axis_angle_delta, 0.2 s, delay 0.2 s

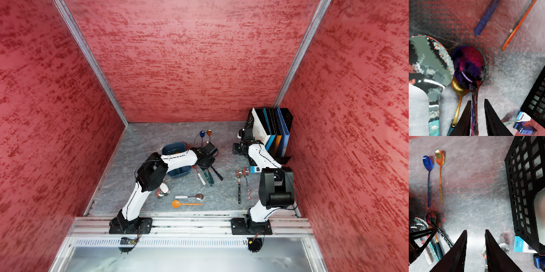R 396 -267 125, 47 12 -87, 0 -99 -14, 29. L 357 -97 32, 35 -28 -90, 55 -71 43, 19. Camera -131 -58 901, 64 -1 -77, 0 -100 1

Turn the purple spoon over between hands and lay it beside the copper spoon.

right rotation: -0.84 0.49 -0.23 0.1; gripper: 2.9
left position: -0.2 0.2 -0.8; rotation: 0.76 0.60 0.25 0.7; gripper: 1.8
